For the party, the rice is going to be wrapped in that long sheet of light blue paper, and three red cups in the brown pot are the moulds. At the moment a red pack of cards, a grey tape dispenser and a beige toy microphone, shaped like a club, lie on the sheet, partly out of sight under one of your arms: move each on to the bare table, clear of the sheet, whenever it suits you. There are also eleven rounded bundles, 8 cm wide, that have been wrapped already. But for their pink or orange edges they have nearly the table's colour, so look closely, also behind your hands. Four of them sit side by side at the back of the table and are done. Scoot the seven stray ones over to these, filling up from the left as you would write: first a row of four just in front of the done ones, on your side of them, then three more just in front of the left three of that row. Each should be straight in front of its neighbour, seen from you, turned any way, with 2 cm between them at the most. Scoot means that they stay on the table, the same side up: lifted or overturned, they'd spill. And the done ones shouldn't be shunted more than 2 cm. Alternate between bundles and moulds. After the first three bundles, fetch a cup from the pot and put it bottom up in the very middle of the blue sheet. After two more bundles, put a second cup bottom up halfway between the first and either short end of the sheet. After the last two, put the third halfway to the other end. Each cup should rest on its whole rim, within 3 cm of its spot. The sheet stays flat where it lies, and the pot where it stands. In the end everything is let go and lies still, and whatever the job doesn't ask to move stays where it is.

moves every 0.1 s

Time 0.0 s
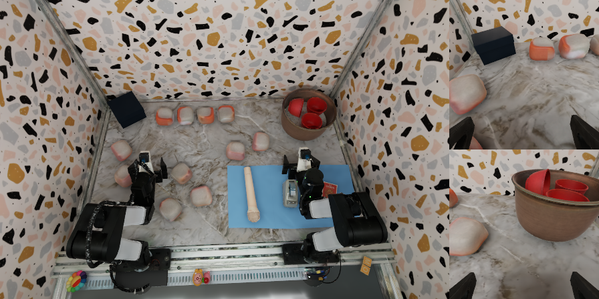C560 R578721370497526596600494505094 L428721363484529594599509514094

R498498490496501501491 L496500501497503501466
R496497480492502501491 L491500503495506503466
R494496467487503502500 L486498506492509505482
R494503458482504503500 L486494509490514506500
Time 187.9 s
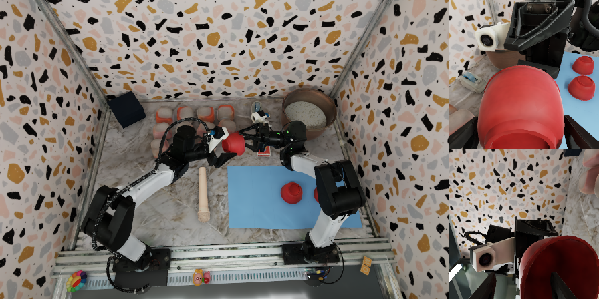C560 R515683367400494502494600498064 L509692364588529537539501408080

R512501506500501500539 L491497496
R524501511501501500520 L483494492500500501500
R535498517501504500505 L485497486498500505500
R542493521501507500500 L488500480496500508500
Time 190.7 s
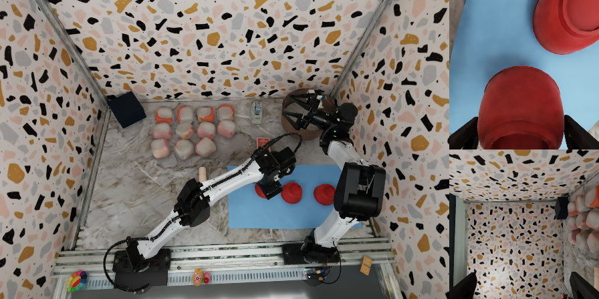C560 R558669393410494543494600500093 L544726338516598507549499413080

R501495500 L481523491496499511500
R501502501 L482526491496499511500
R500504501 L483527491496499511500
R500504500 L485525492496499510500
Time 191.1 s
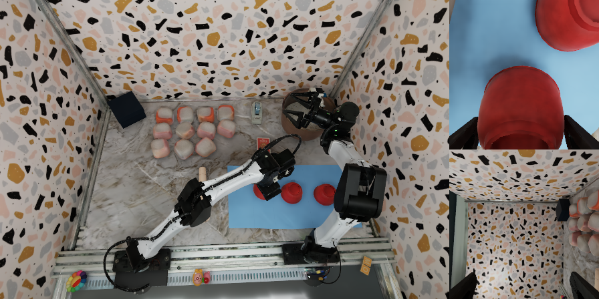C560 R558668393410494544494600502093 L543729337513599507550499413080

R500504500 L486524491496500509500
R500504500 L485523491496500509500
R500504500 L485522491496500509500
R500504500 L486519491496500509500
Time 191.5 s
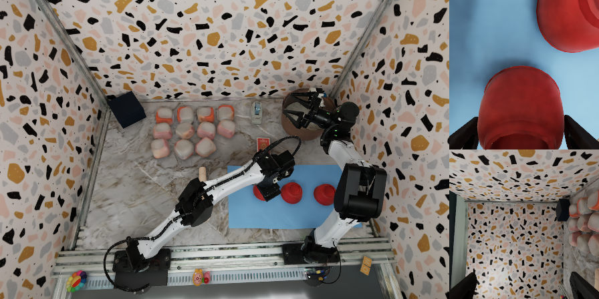C560 R558668393410494544494600502093 L543732338512599506550499413080

R500503500 L485517491497500509500
R500503500 L485515491497500509500
R500503500 L485512491497500508500
R500503500 L485511491497500508500
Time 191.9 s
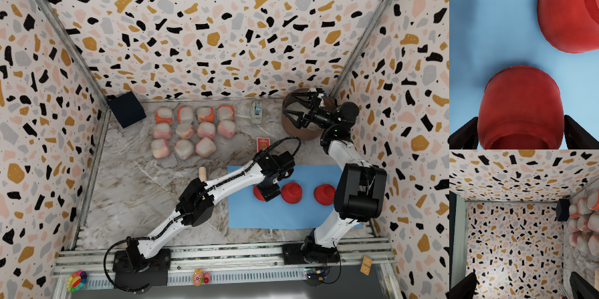C560 R558668393410494544494600502093 L543733337511599506550499413080

R500503500 L485511491497500508500
R500503500 L486509491497500507500
R500503500 L488507493497500506500
L491504495498500504500
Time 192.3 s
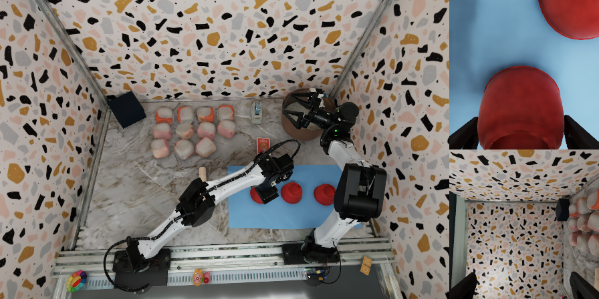C560 R558669393410494544494600501093 L540736335506600503550500413080

L495501498
L498501499
hold
hold
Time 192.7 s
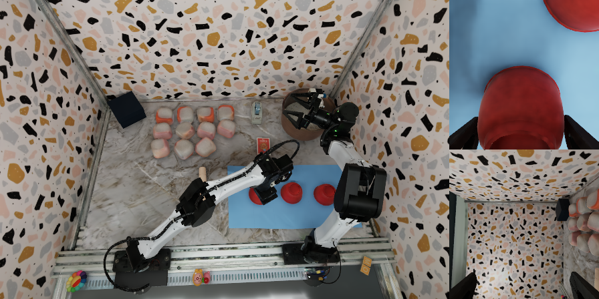C560 R558669393410494544494600501093 L539736335505600502550500413080

L501499501
L501498501
hold
L501499501
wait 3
L501499501500500500515
L501499501500500500515
L501499501500500500510
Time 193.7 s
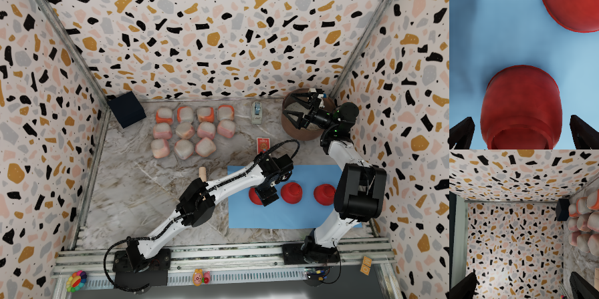C560 R558669393410494544494600501093 L539736335505600503550500413094

hold
hold
hold
L498489499
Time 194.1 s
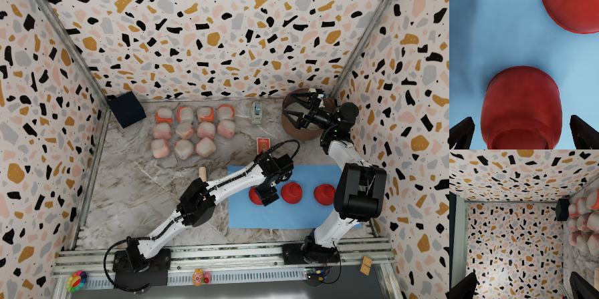C560 R558669393410494544494600501093 L539736335505600502550500413094

L497476499
L490459495
L481450490
L465449481
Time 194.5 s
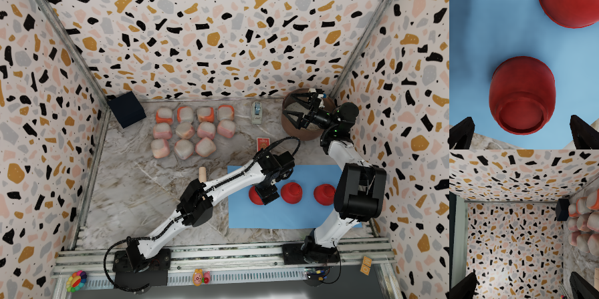C560 R558669393410494544494600501093 L537729334503600501550500413094

L456440477
L467447482502500497500
L485461492503500494500
L497481499502500496500
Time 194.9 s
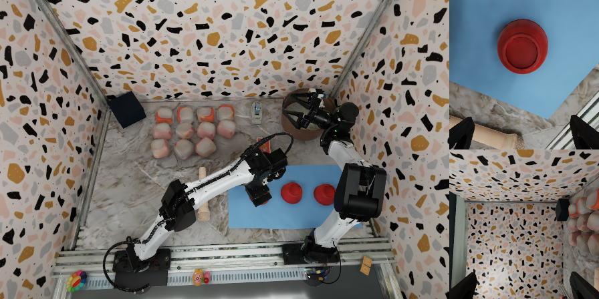C560 R558669393410494544494600501093 L528715329504600502550500413094

L498496499
L498497499
L498497499
L498497499
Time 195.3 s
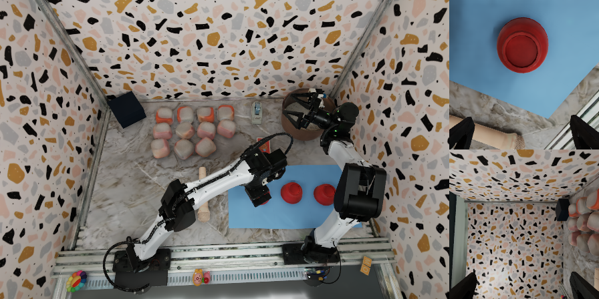C560 R558669393410494544494600501093 L528716328503600502550500413094

L499496500
L500495500
L501494500
L501493500
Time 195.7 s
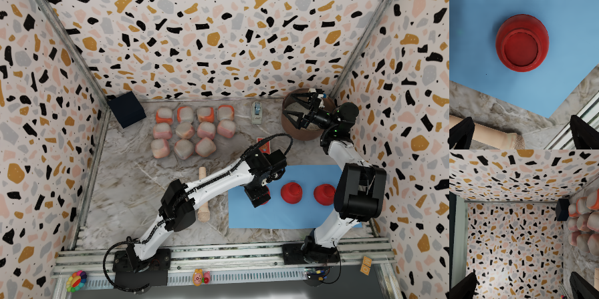C560 R558669393410494544494600501093 L527716328503600501550500413094

L501493501
L501494501
L501497501
hold
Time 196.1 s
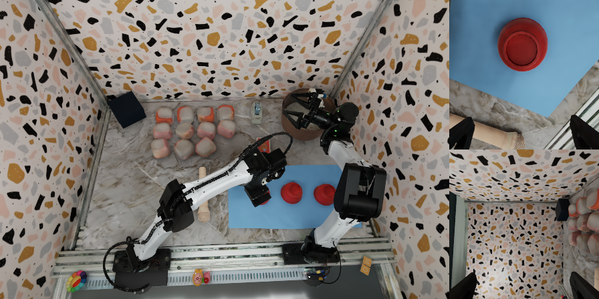C560 R558669393410494544494600501093 L528714328505600502550500413094

hold
hold
hold
hold
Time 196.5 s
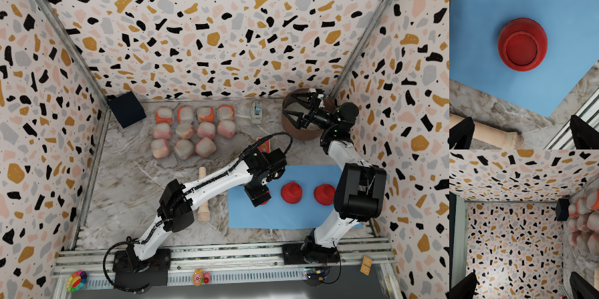C560 R558669393410494544494600501093 L528714328505600502550500413094

hold
hold
hold
hold
